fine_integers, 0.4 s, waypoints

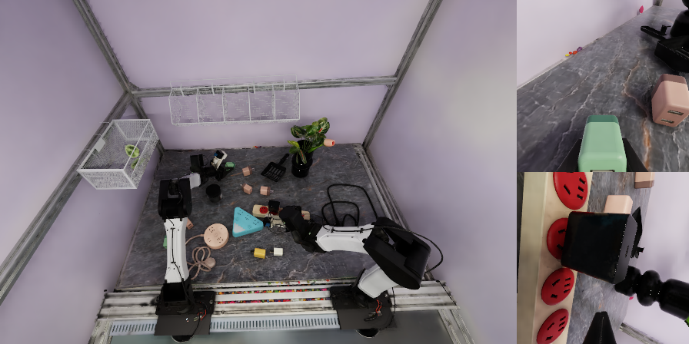R 319 -84 83, 85 10 -51, 51 8 86, 0. L 607 188 27, 52 -78 -35, -83 -56 1, 27. Camera -111 26 876, 62 1 -78, -3 -100 -3
31935,-8438,8269,14971,17118,9578,0,60674,18762,2677,19567,-10340,13429,2651

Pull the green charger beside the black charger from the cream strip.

31923,-8449,8248,14978,17145,9570,0,60805,18803,2654,19628,-10342,13486,0
